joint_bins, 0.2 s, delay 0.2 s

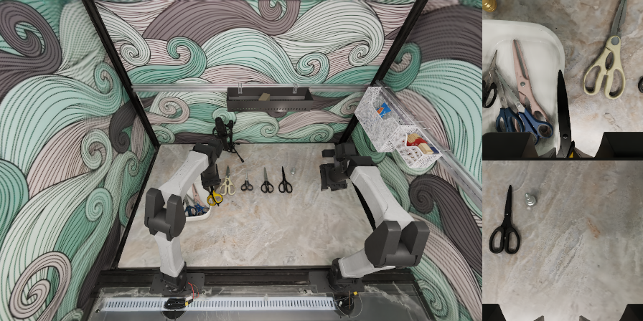R joints -2 88 80 -59 -1 -2, 317 -314 157, 40 0 -92, 0 -100 0, 41. L joints -19 109 100 -73 -8 -30, 334 188 128, 17 8 -98, 20 -98 -4, 18. Camera -124 62 878, 65 -1 -76, -1 -100 0

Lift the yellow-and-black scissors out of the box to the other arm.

128 128 128 128 128 128 140 126 129 126 128 128 126 0
